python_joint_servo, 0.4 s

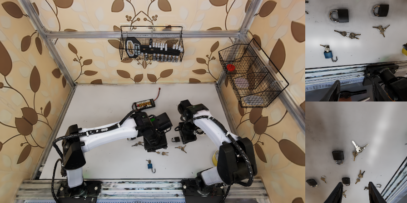R joints 17 81 60 -69 -5 99, 213 -222 115, -3 9 -100, -99 -14 2, 38. L joints -67 109 99 -65 9 -75, 145 -93 159, -5 -29 -96, 14 -95 28, 46. Camera -156 -61 892, 63 0 -78, -1 -100 -1
right.servo_j([0.299, 1.422, 1.047, -1.204, -0.085, 1.734])
right.gripper.move(0.038)
left.servo_j([-1.167, 1.909, 1.726, -1.137, 0.165, -1.315])
left.gripper.move(0.046)

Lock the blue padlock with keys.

right.servo_j([0.297, 1.420, 1.047, -1.199, -0.072, 1.747])
right.gripper.move(0.039)
left.servo_j([-1.224, 1.971, 1.470, -1.125, 0.063, -1.357])
